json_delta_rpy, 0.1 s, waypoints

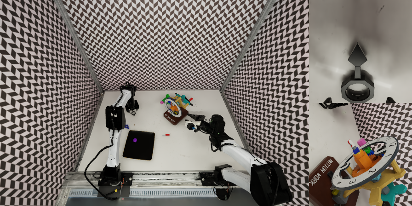R 315 -147 187, 68 70 -24, 52 -23 82, 37. L 480 247 33, 0 -1 -100, 38 -92 1, 52. Camera -120 56 881, 63 1 -78, 0 -100 -2

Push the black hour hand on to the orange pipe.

{"right": {"position": {"x": 0.0, "y": -0.1, "z": -0.2}, "rotation": {"roll": -0.1, "pitch": -0.3, "yaw": 0.0}}, "left": {"position": {"x": 1.0, "y": 1.6, "z": -8.7}, "rotation": {"roll": -0.1, "pitch": -0.7, "yaw": -0.7}, "grip": 0.58}}
